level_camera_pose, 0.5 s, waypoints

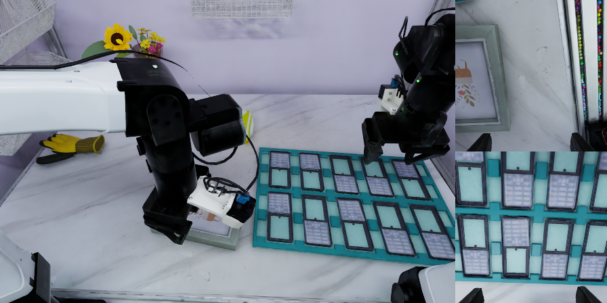R 293 382 385, 2 99 17, 100 -1 -8, 69. L -80 412 272, 1 100 -2, -29 -1 -96, 60. Camera 558, -2 68 73, 100 2 0
R573596346502599517600499492069 L480603318501600498471499404060

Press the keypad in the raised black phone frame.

R565588347504593535599501486070
